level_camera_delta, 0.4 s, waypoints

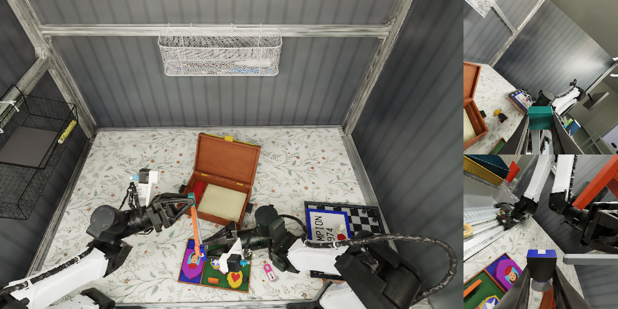R -70 714 261, -98 11 -15, -19 -73 66, 33. L -109 589 336, 93 -22 29, 7 -67 -74, 31. Camera 882, 0 77 63, 100 0 0

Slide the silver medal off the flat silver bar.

R543512504486517489467 L498500478521490494469
